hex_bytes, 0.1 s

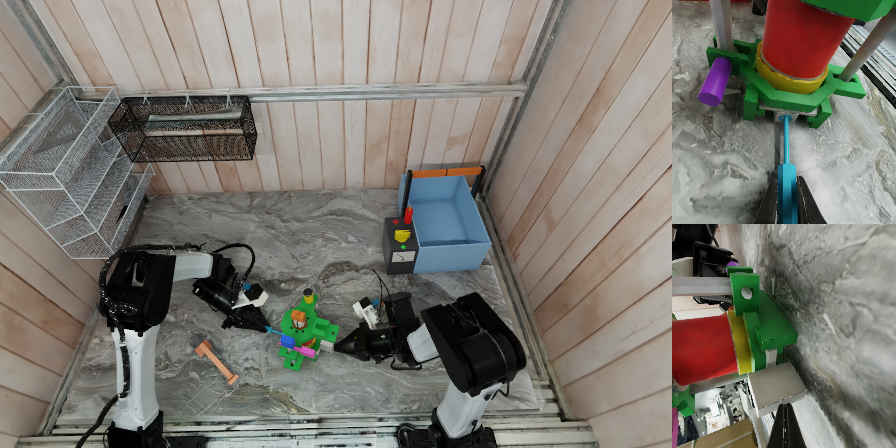R -17 874 327, -90 42 4, 42 91 -2, 0. L -209 886 388, 79 46 -40, -30 -26 -92, 12. Camera 903, -2 78 63, 100 3 0

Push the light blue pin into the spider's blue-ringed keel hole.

800800800800800800FFF80D802817800800800FFF
